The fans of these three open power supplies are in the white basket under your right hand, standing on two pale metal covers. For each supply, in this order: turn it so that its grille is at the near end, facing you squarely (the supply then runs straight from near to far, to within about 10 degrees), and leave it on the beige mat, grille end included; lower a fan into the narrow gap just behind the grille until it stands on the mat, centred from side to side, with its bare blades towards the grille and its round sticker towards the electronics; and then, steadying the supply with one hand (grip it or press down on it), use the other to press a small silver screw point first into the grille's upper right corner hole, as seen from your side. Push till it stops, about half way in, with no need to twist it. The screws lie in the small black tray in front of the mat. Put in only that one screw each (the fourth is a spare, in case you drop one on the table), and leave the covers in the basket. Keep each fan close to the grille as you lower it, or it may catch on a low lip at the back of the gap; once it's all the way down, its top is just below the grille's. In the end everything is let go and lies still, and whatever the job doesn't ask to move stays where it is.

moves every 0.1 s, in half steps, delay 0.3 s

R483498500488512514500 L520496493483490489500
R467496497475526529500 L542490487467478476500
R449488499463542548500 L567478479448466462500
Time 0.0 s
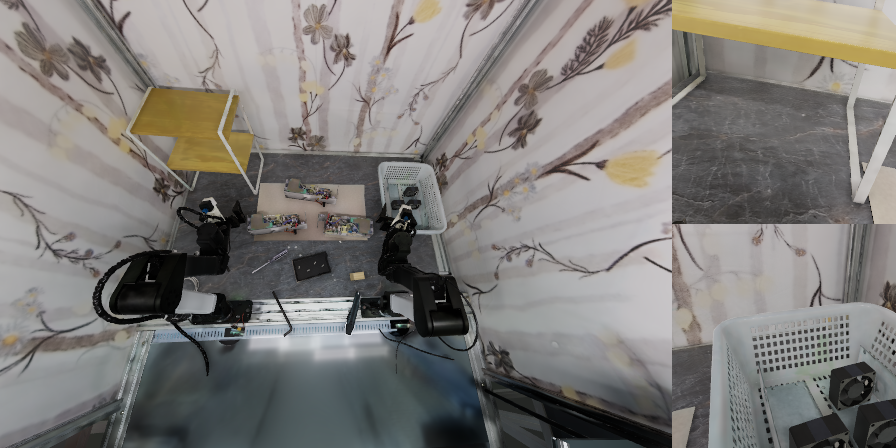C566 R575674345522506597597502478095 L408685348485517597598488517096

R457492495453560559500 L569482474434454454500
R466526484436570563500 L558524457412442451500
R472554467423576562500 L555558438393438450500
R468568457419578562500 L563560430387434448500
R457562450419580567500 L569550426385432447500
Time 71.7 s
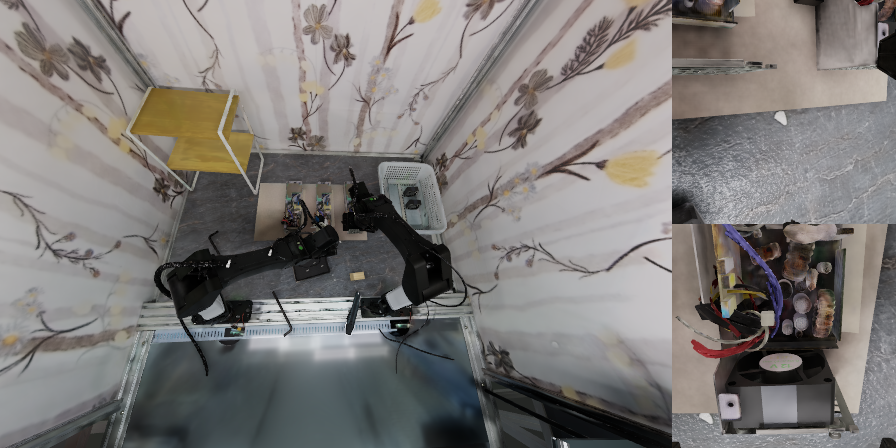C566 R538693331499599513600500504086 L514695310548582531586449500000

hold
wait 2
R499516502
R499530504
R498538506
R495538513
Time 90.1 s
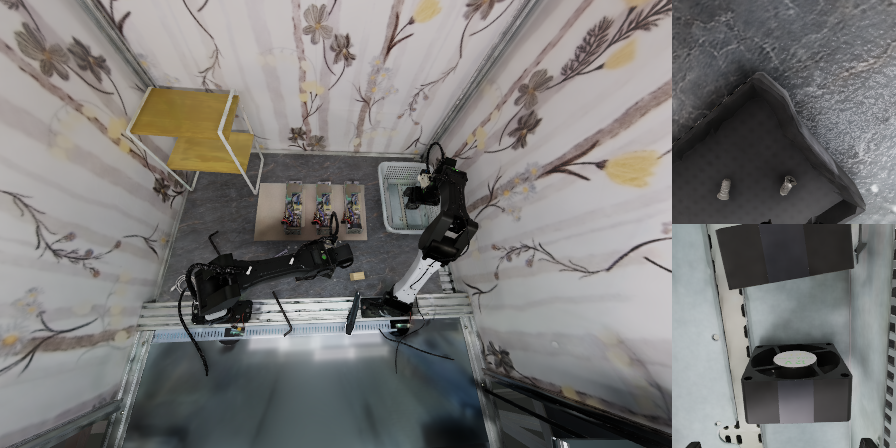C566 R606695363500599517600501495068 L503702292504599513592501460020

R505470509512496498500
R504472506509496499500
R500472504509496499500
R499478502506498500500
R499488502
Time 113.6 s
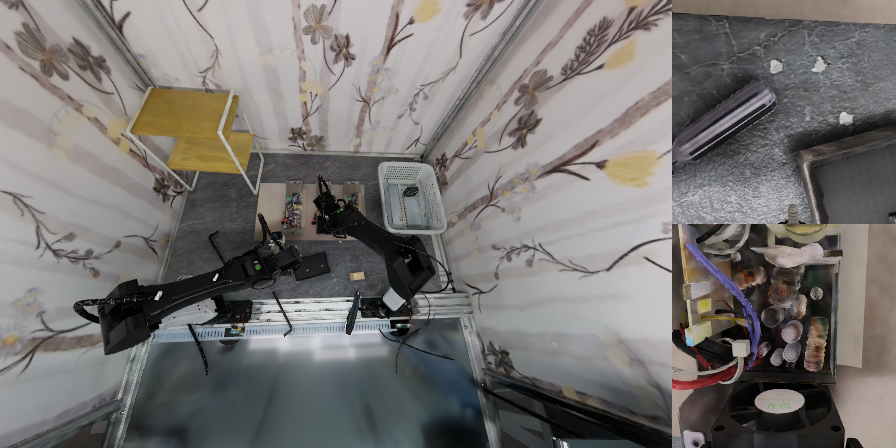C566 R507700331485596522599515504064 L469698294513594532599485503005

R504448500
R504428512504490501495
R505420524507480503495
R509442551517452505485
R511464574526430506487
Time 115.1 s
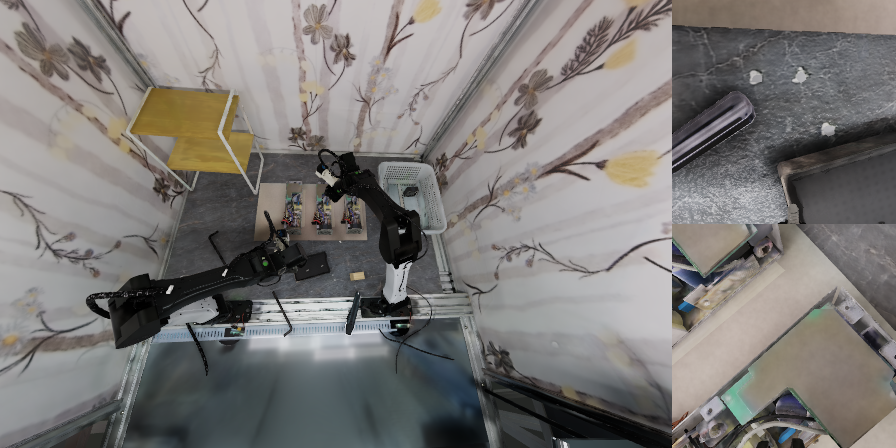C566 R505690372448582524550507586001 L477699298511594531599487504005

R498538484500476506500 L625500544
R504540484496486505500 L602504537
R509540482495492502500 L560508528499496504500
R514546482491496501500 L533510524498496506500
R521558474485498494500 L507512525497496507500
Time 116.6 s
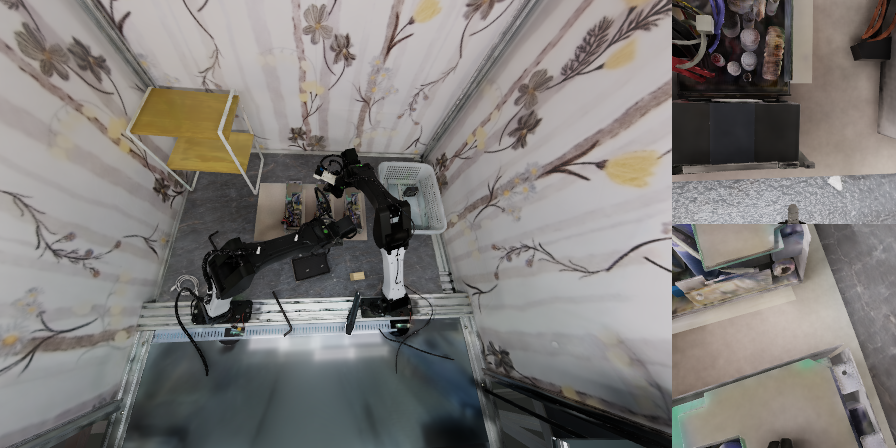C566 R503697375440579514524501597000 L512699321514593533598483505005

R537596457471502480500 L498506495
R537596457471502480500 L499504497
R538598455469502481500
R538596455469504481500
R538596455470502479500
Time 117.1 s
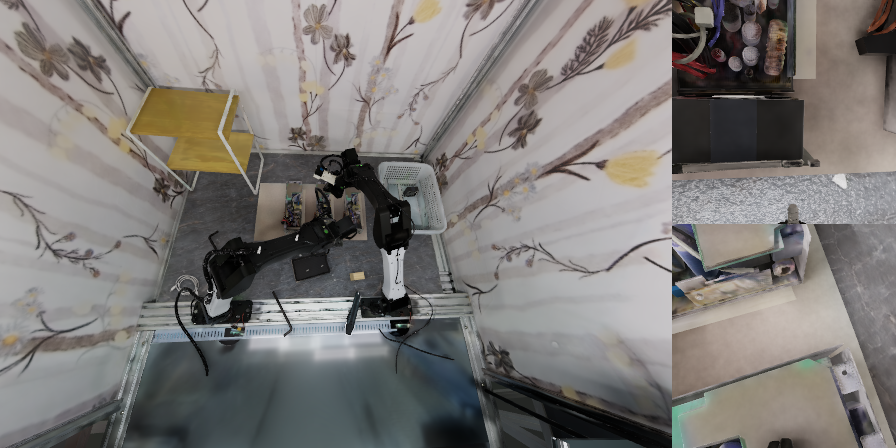C566 R503697375440579514524501597000 L512700320513594532599485504005

R538596455471502480500 L501500503
R538596455471502480500 L502500505
R539596457471504480500 L503500508
R540598456470504479500 L502498512
R540596456470504479500 L499498513
R540596456470504479500 L498498514
R540598456470504479500 L498500514
R540596456470504479500 L498500514
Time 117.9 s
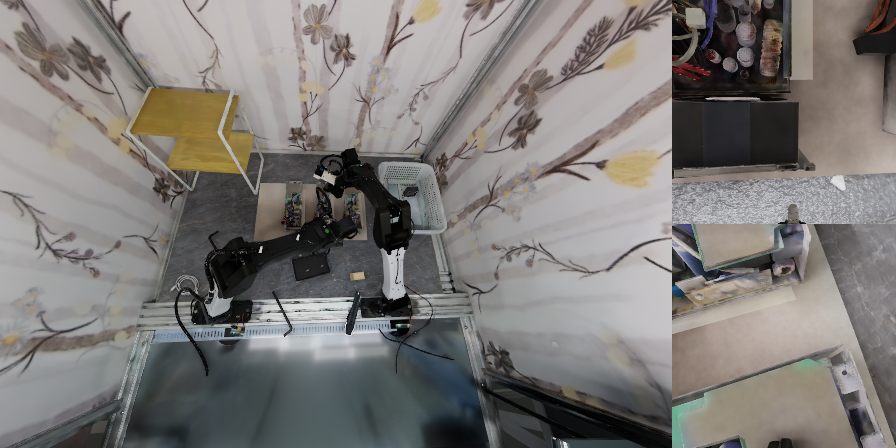C566 R503697375440579514524501597000 L512700321514594532599485504005

R540596456469504481500 L496500509
R540596456470504479500 L497500507
R538598455470502479500 L496500505
R538596455469502481500 L498500506
R540596456471504480500 L498498506
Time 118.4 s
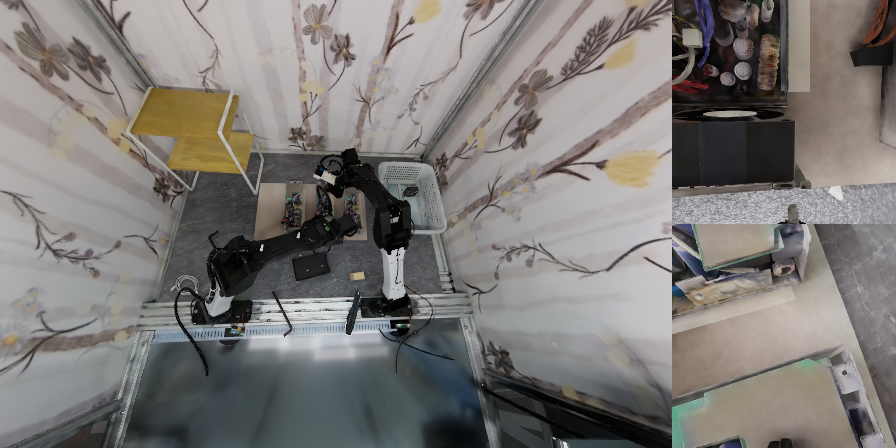C566 R503697375440579514524501597000 L513701322513594532599485504005

R539596457471504480500 L498498506
R538596455471502480500 L497498503
R538596455470502479500 L497500503
R540596456470504479500
R540596456470504479500
R539596457471504480500
R540596456471504480500
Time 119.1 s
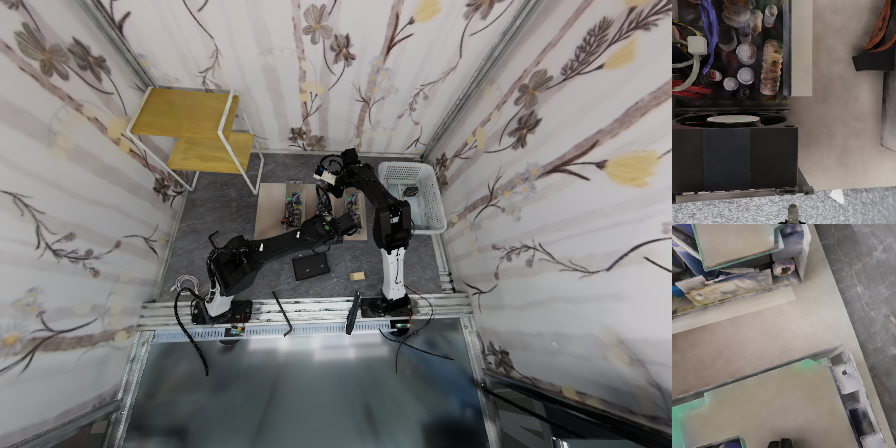C566 R503697375440579514524501597000 L512700323513594532599485504005

R540596456470504479500 L497500503
R540596456470504479500 L495500507500498500500
R540596456470504479500 L493500508
R540596456470504479500 L492500510500496500500
R540596456470504479500 L492500510
R540596456471504480500 L492500510
R540596456471504480500 L490500513502496501500
R540596456470504479500 L487500516502494501500
R540598456470504479500 L485498520504494501500
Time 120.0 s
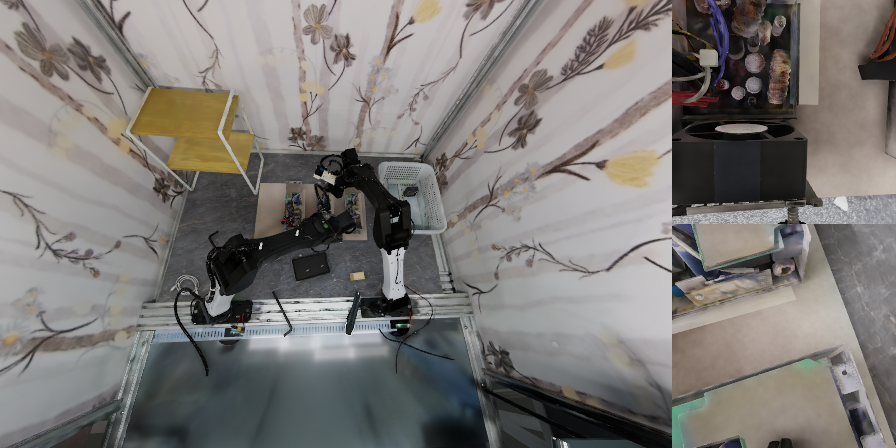C566 R503697375440579514524501597000 L511701324513594531599484505005

R540596456470504479500 L487498523506494502500
R540598456470504479500 L487494527507494503500
R540596456470504479500 L489492532509494504500
R540596456470504479500 L490492535512494503500
R540598456470504479500 L492490540514494502500
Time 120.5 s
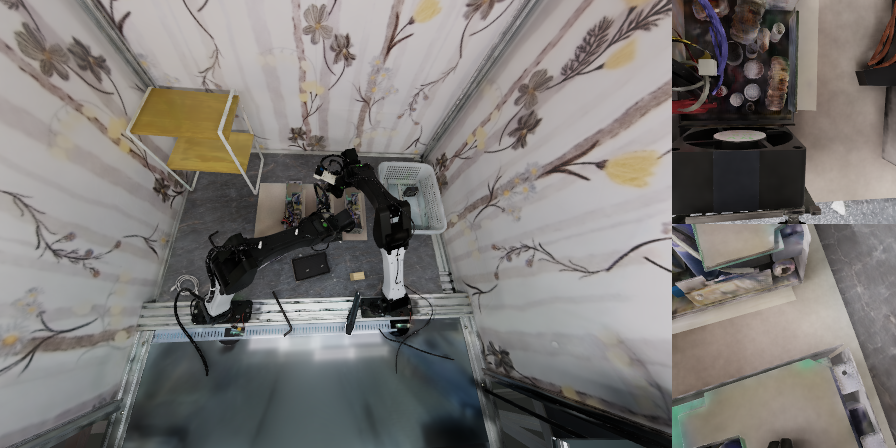C566 R503697375440579514524501597000 L511700325515594531598483505005

R540596456470504479500 L493488545517492500500
R540596456470504479500 L496486548519492501500
R540596456470504479500 L495486545517492500500
R540596456470504479500 L495486545517492500500
R540598456470504479500 L495486545517492500500
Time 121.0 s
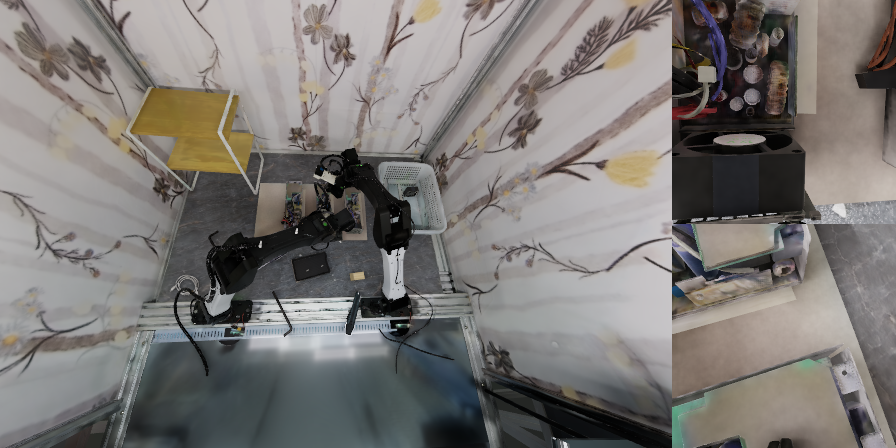C566 R503697375440579514524501597000 L511700326514594531599483505005

R540596456470504479500 L495486543517492500500
R540596456470504479500 L495486543517490500500
R540596456470504479500 L496486542517492500500
R540598456470504479500 L496486542518492499500
R540596456470504479500 L496486542518492499500
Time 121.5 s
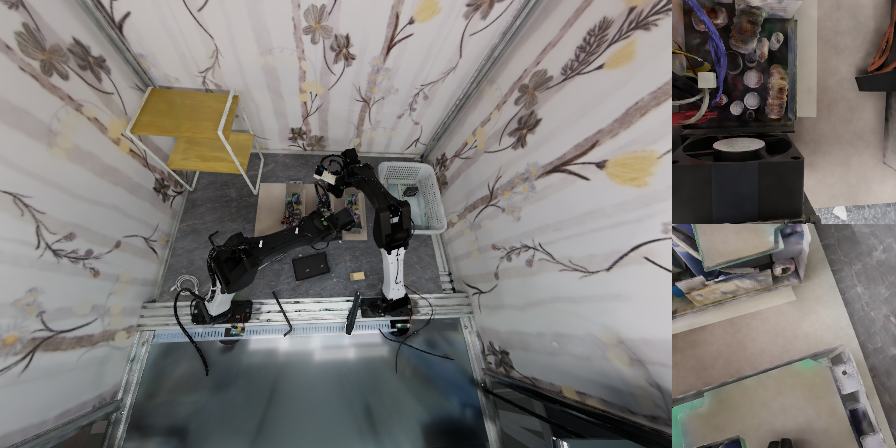C566 R503697375440579514524501597000 L511700326514594531599484504005

R540596456470504479500 L497486540518492499500
R540596456470504479500 L498488538516492498530
R541596456470504479500 L496488537515492500530
R540596456470504479500 L499492523509496499519
R540596456471504480500 L494498510506496502500
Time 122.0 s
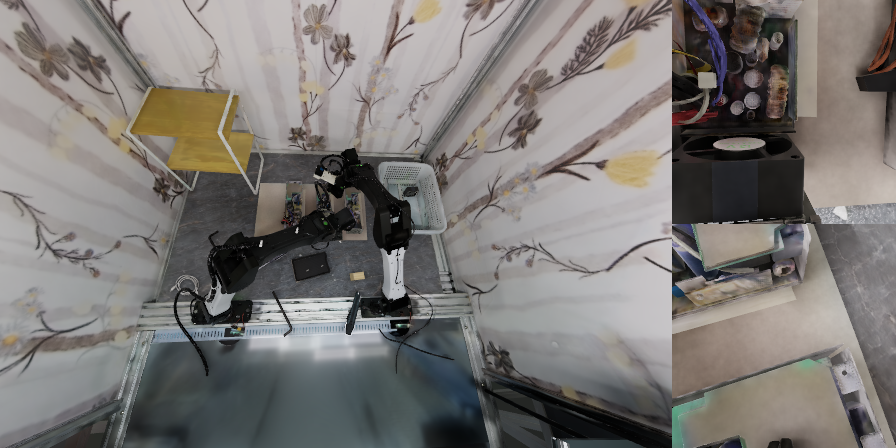C566 R503697375440579514524501597000 L511700327513594532599484504015

R540596456471504480500 L494500498503498503500
R540596456470504479500 L493502484501500503500
R540596454470504479500 L495496465
R540596454470504479500 L496492447499500502500
R540596454470504479500 L498484436
R540598454470504479500 L502468430
R540598454470504479500 L506464442
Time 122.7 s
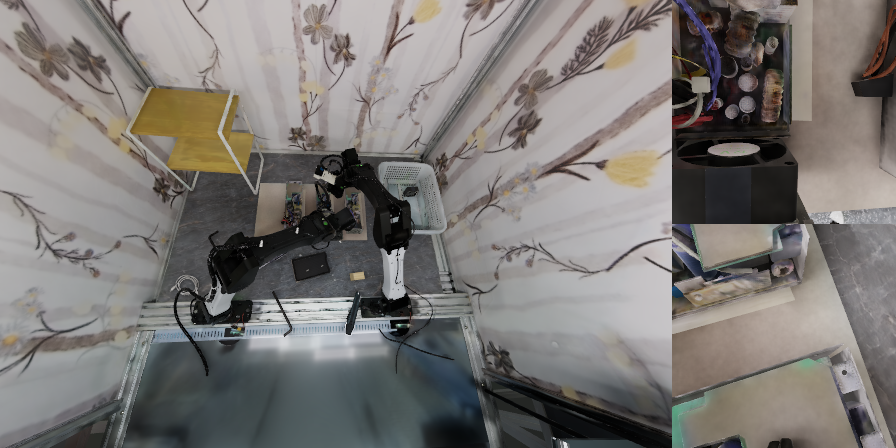C566 R503697376440579514524501597000 L511702326512594533599485505034

R540598454470504479500 L501470455
R540598454470504479500 L495482465
R540598454470504479500 L492488467493500501500
R540596454470504479500 L492488467493500501500
R540598454470504479500 L492488471
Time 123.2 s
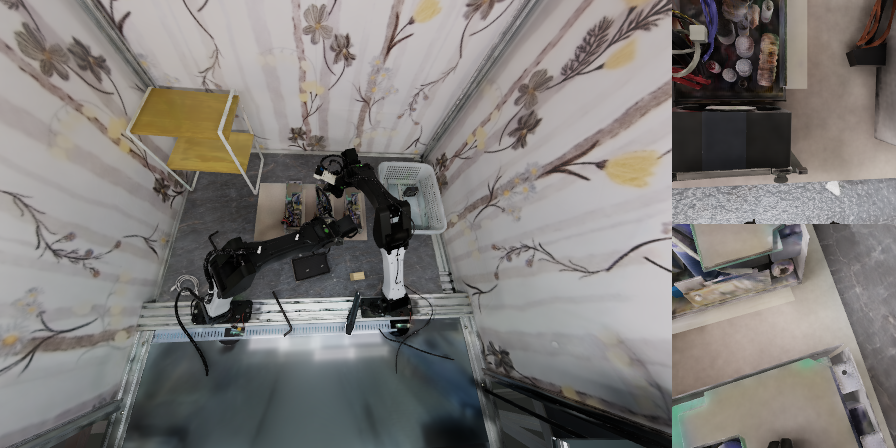C566 R503697376440579514524501597000 L512699322514593534599484504034

R540598454470504479500 L497490475
R540596454470504479500 L500496483
R540598454470504479500 L501502492
R540598454470504479500 L501506496
R540596454470504479500 L503506499
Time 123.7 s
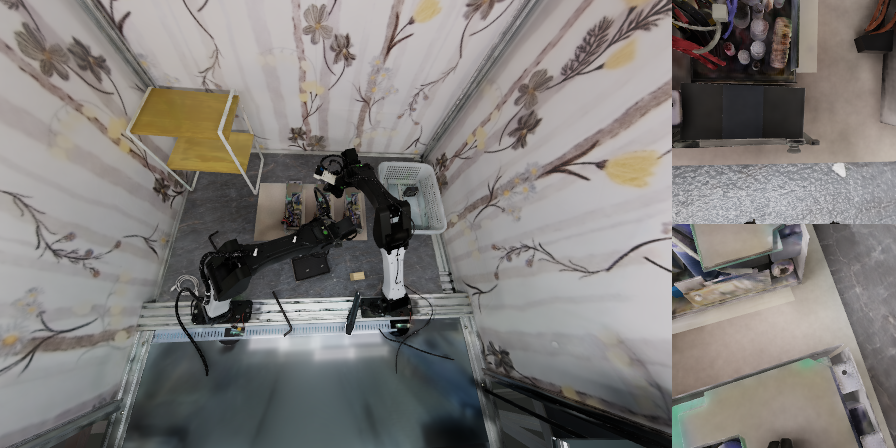C566 R503697376440579514524501597000 L511697318513594533599485505034

R540596454470504479500 L502504501
R540598454470504479500 L502504501
R540598454470504479500 L501504503
R540598454470504479500 L501504503
R540596456470504479500 L501504503
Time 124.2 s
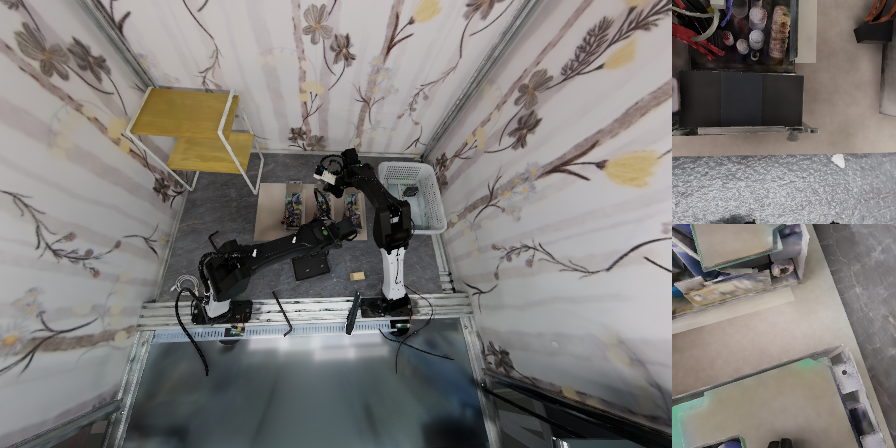C566 R503697376440579514524501597000 L511697318513594531599484505034

R540596454470504479500 L501504503
R540596454470504479500 L501504503
R540598454470504479500
R540598454470504479500
R540596454470504479500
R540596454470504479500
R540598454470504479500
R540596454470504479500
R540596454470504479500
R529570466477502487500 L488504482500522504500
R520544478485500494500 L474506464498542510500
R512502487492498499500 L454506438496568516493
R503462497499498504500 L448486425496586516493
R535434499492516499500 L454470421497598512491
R566408503488534493500 L461470422496604511495
R612414500476558484500 L454484417495604513494
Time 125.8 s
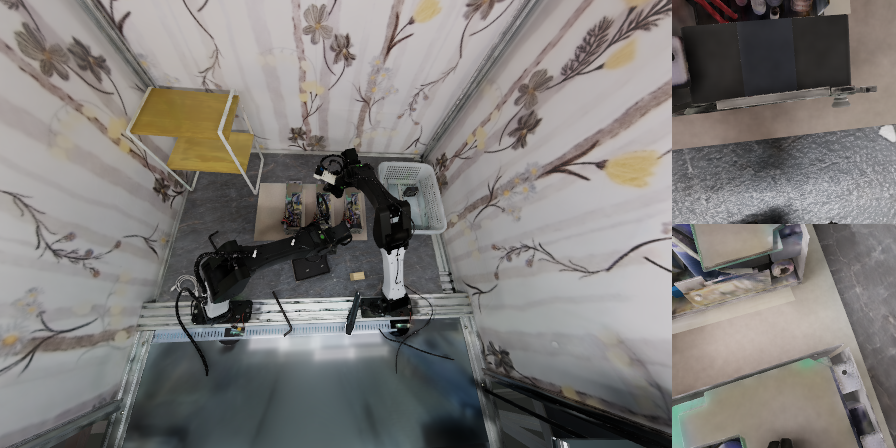C566 R504696375440579514524502597000 L503703310510597524598494483028

R648410502472576478500 L445498411493600517500
R666410500471588475500 L437506405494590515500
R668418496468592472500 L440508409495578513500
R670436491469588475514 L457512435497556507500
R671448487473582476508 L476518462499536502500
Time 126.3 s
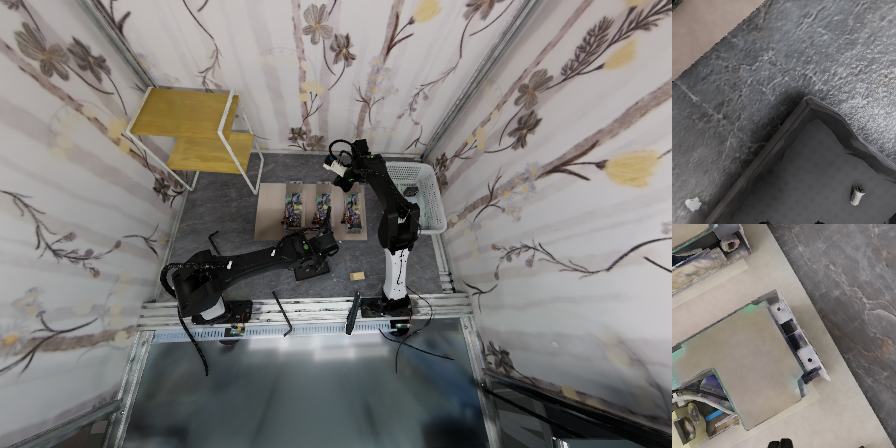C566 R520685379453586522553507584000 L493702296511599512573500432021

R682474483477568482518 L492510484501520498500
R688486483484558485511 L499502491500510496500
R688494488490548487523 L504492495500506494500
R682492492496544488515 L504490495500506494500
R675488495500540489522 L500490494500504496500
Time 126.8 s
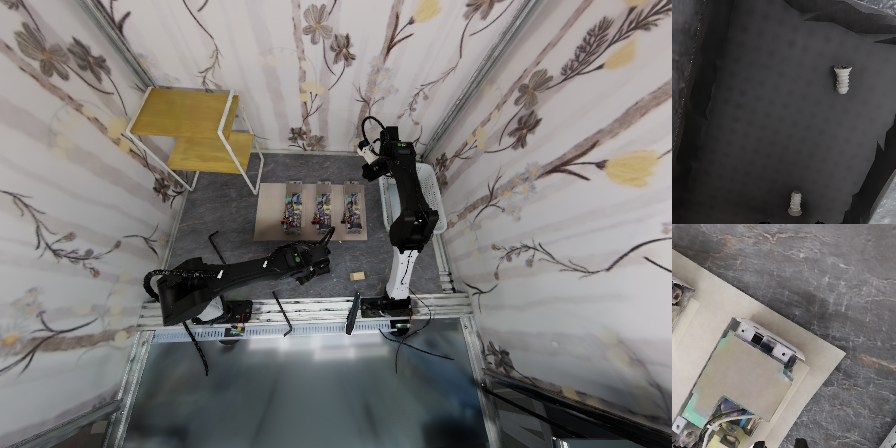C566 R552676382477593529587506549020 L487706288508599508557502418021

R670488500502538490515 L500492494
R670496502502538490525 L499492493
R672514502500540489517 L500492496
R634562494485530494512 L500496496
R596596491476520501500
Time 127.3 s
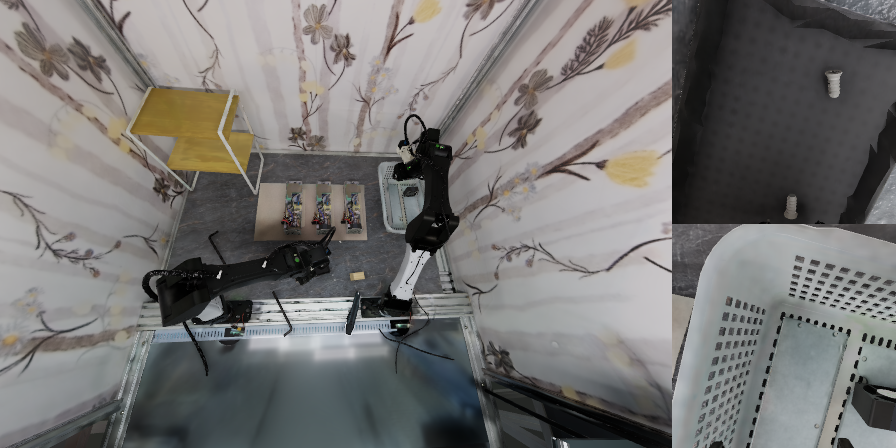C566 R588673384493593536597499523056 L488706288510599508556501417021

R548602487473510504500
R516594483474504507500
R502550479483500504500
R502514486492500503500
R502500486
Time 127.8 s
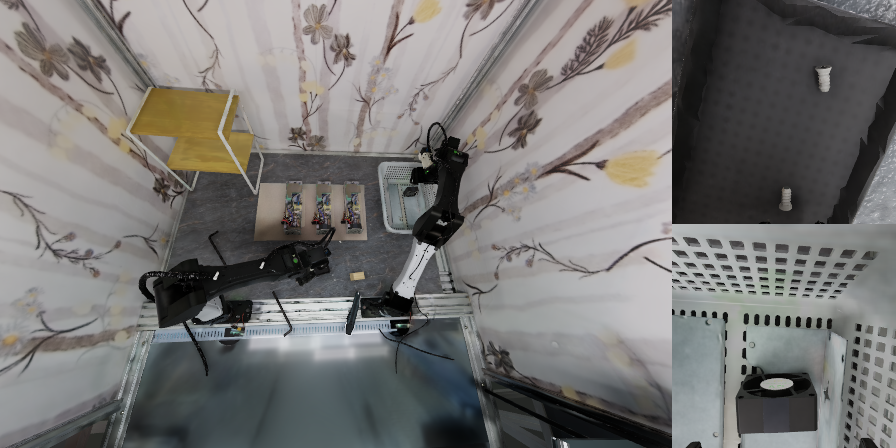C566 R608689384498596527600499509068 L488705287511599508555500416021

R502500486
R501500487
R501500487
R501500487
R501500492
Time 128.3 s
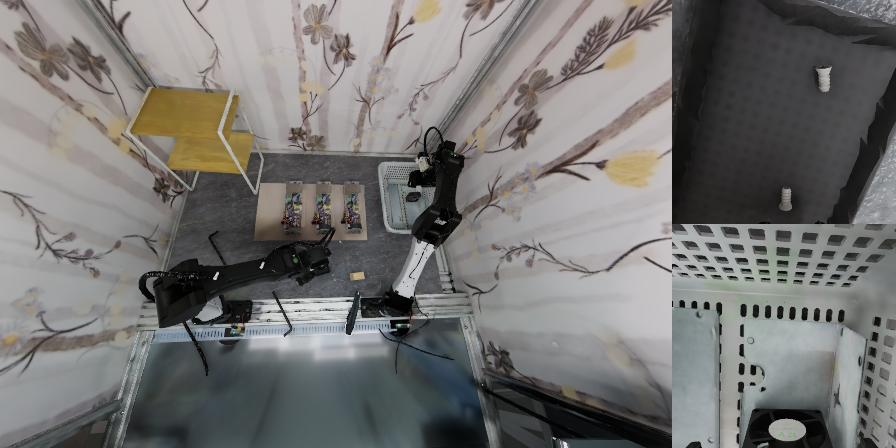C566 R607691384498597525600500509068 L488705287511599508555500416021

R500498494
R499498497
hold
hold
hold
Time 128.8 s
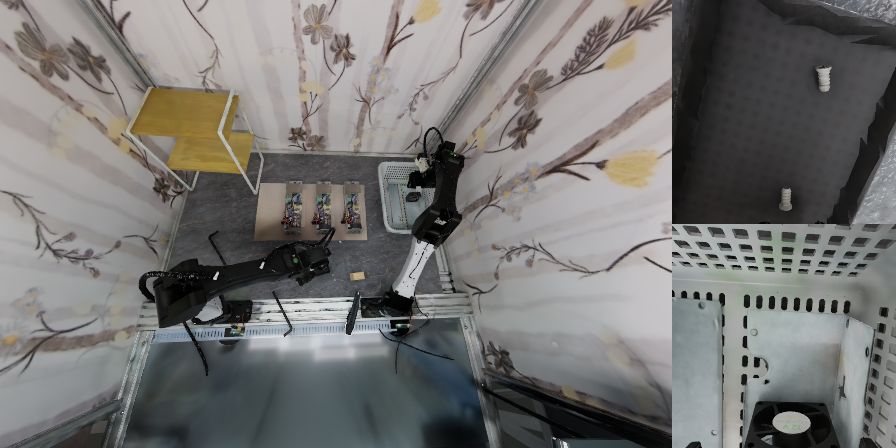C566 R607691383497597523600501509068 L488705287511599508555500416021

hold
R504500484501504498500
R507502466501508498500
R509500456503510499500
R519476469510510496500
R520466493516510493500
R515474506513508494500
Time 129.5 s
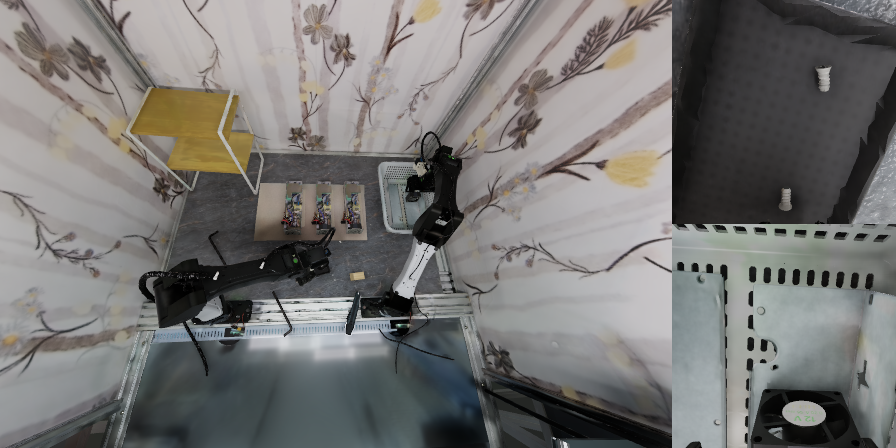C566 R606696376495598517600504508068 L488705287511599508555500416021

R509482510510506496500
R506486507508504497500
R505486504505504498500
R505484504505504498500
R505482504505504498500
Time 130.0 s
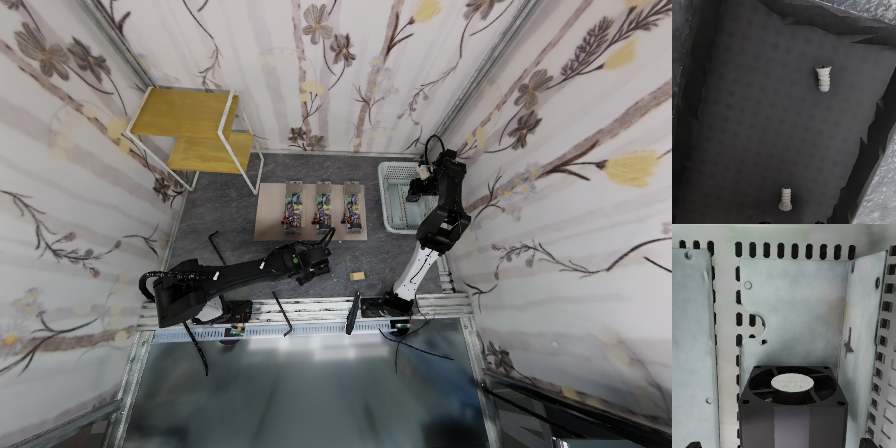C566 R608694375497598521600502506068 L488705287511599508555500416021

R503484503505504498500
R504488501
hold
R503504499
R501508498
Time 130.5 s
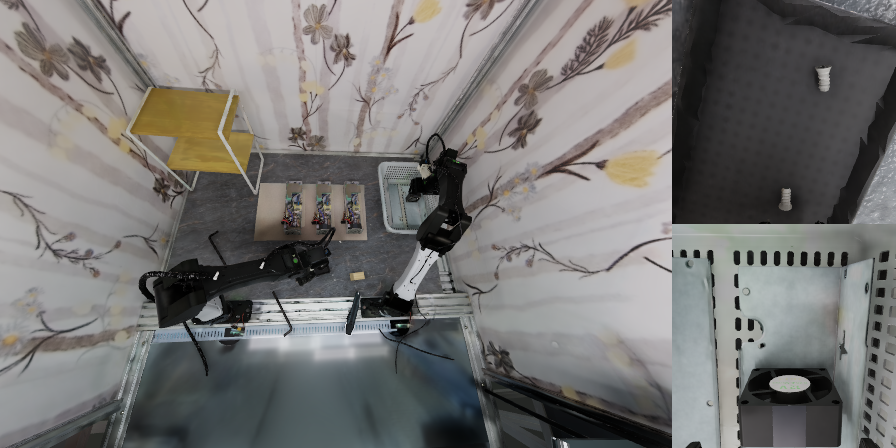C566 R608692375498597524600501504068 L488705287511599508555500416021

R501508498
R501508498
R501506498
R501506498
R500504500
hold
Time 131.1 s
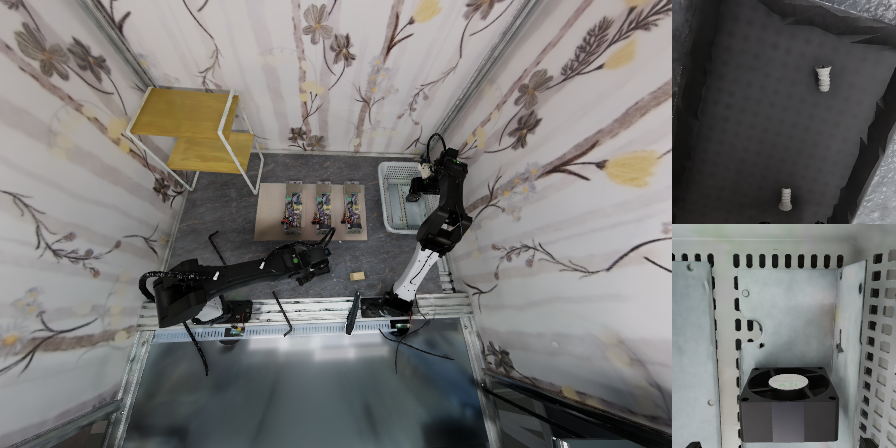C566 R608692375499597524600501503068 L488705287511599508555500416021

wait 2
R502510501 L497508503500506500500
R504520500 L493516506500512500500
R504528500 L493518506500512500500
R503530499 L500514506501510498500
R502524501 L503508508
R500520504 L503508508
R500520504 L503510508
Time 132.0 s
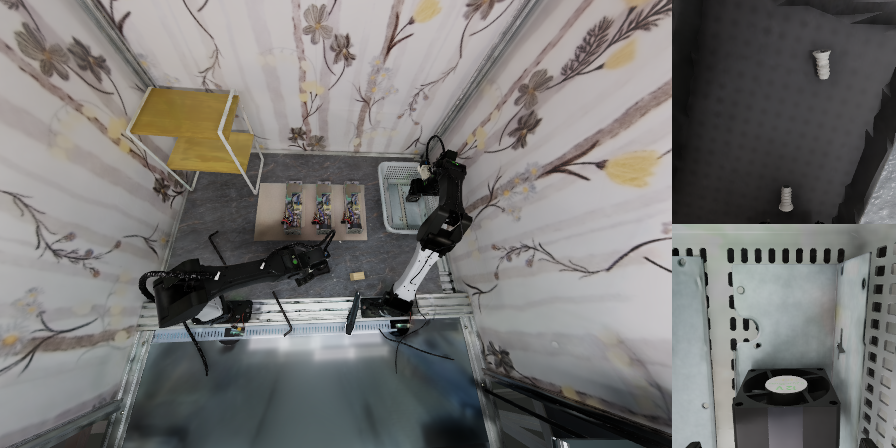C566 R609695375498597523600501503068 L486707287510599507551501414021

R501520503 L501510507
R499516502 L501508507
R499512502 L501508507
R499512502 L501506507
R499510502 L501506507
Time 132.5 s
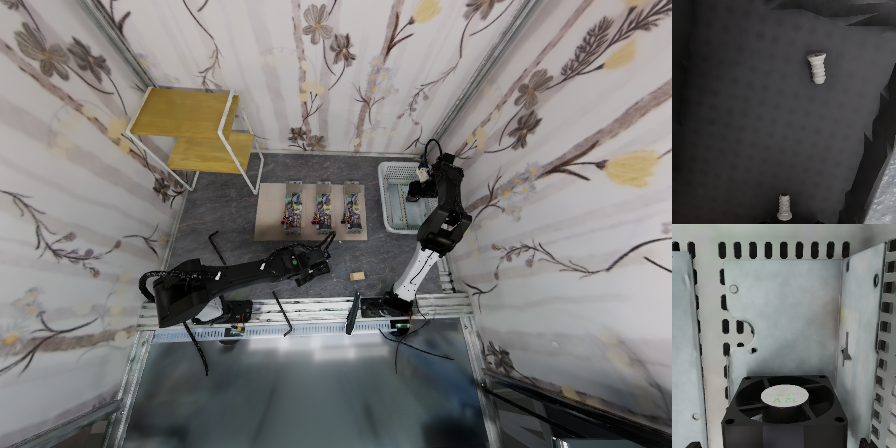C566 R609698375499597523600501503068 L487708287511599508550501413021

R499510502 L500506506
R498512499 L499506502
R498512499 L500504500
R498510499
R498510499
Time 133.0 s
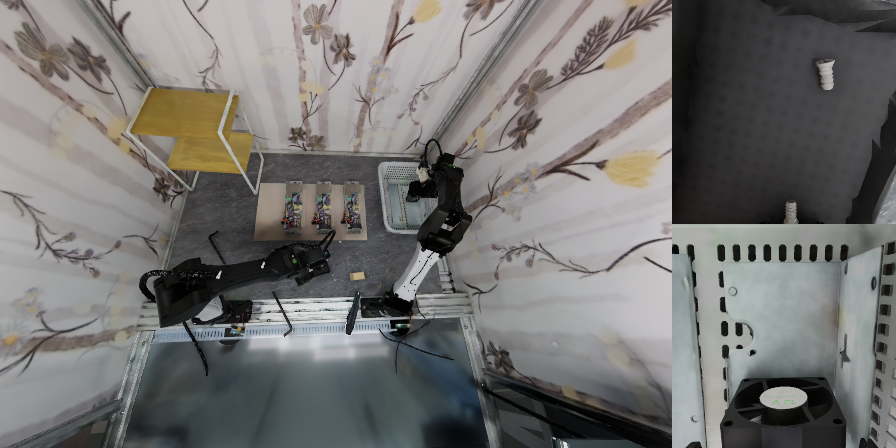C566 R609698375499597524600500503068 L487708288512599508550501413021

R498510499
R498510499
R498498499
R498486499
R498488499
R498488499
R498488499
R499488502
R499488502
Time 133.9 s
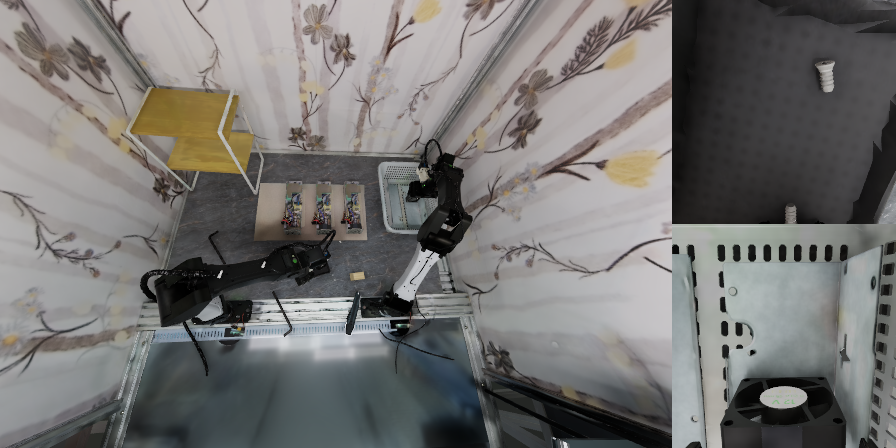C566 R609698375499597524600500503068 L487709288512599507550500413021

R499492502
R497502497
R498508495
R497506497
R498504499
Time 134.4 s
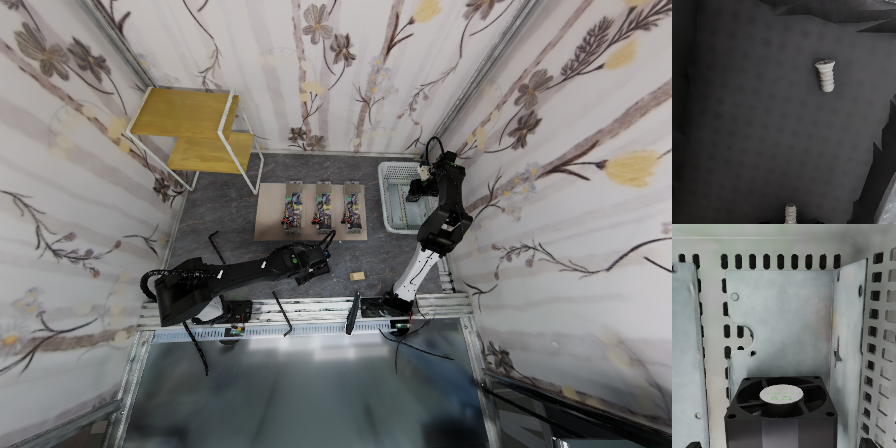C566 R609695375499597525600500503068 L487709288512599507550500413021

hold
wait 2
R499498502501500498493
R499498502501500498493
R499498502501500498495
hold
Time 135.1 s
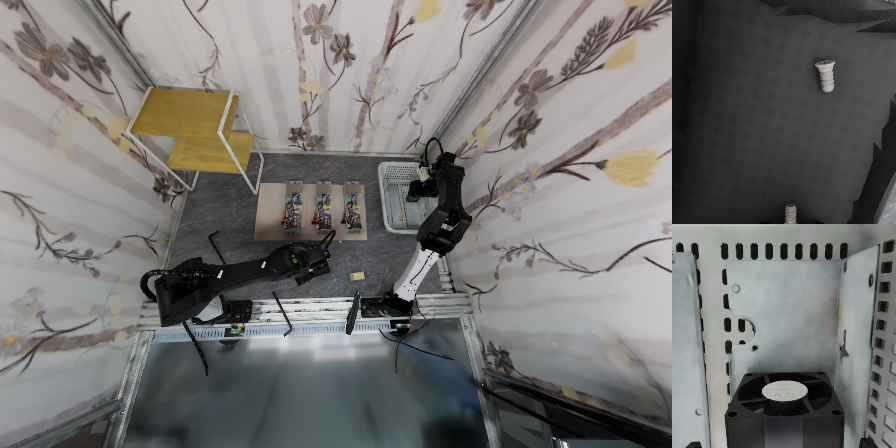C566 R609696375499597523600501503066 L487709288512599507550500413021

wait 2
R502504501
R502510501
R502510501
R501516498
R501518498
R501516498
